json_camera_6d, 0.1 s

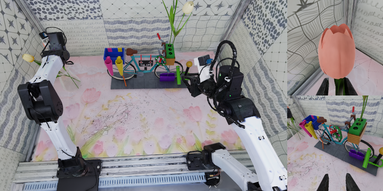R 178 -75 672, -54 -44 71, 84 -37 41, 22. L -487 -220 883, -65 -19 74, 68 -57 45, 21. Camera 858, -1 -51 -86
{"right": {"position": [0.178, -0.075, 0.672], "rotation": [-0.086, -0.817, -0.570, 0.836, -0.370, 0.405], "gripper": 0.022}, "left": {"position": [-0.487, -0.220, 0.883], "rotation": [-0.340, -0.796, -0.501, 0.684, -0.575, 0.449], "gripper": 0.021}}

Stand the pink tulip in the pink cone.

{"right": {"position": [0.178, -0.075, 0.672], "rotation": [-0.086, -0.817, -0.570, 0.836, -0.370, 0.405], "gripper": 0.022}, "left": {"position": [-0.487, -0.219, 0.884], "rotation": [-0.337, -0.796, -0.504, 0.679, -0.576, 0.456], "gripper": 0.016}}
